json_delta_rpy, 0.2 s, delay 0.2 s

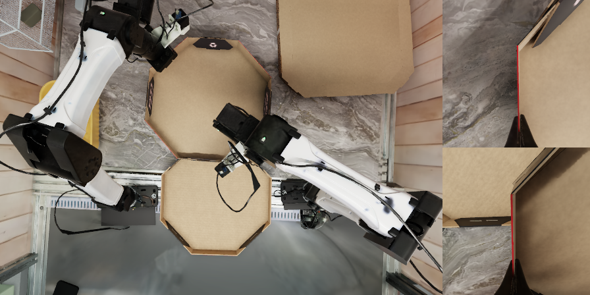R 159 -92 114, 0 0 -100, 77 63 0, 1. L 422 134 105, 18 -24 -95, -77 -63 1, 1. Camera 139 -13 739, 2 0 -100, -3 -100 0

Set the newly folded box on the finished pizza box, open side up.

{"right": {"position": {"x": -28.4, "y": 3.6, "z": -0.8}, "rotation": {"roll": -0.1, "pitch": -0.3, "yaw": -1.6}, "grip": 0.00}, "left": {"position": {"x": -22.9, "y": -5.4, "z": -0.6}, "rotation": {"roll": 0.0, "pitch": 0.0, "yaw": -1.7}, "grip": 0.00}}
